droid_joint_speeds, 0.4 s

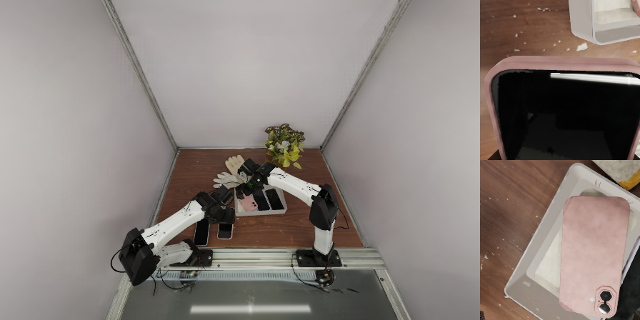R joints 46 111 98 -59 -9 17, 283 38 139, 9 33 -94, 54 -81 -23, 94. L joints -42 67 50 -61 9 -38, 145 140 113, 4 -25 -97, -8 -97 24, 75. Camera -132 59 893, 65 1 -76, 0 -100 -1

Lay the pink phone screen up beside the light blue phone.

[0.06, 0.22, 0.29, -0.24, 0.26, 0.02, 0.00, -0.17, 0.20, -0.17, 0.13, -0.17, -0.18, 0.41]
